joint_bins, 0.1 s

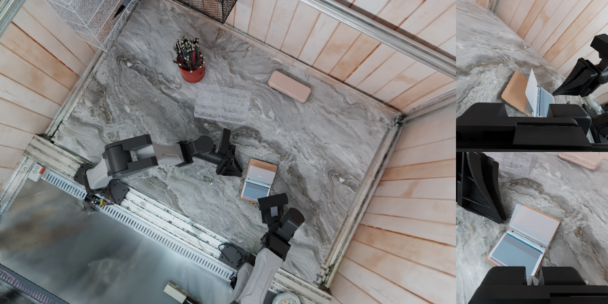R joints -8 60 20 -16 -32 -38, 224 -268 22, 55 46 -70, 64 -77 0, 0. L joints -45 128 56 55 35 -28, 274 -127 17, 16 -96 -24, -76 -27 59, 20. Camera 188 -124 1182, 12 6 -99, 47 -88 0

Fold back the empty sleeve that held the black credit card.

129 131 129 132 129 130 0 129 127 130 119 128 118 70
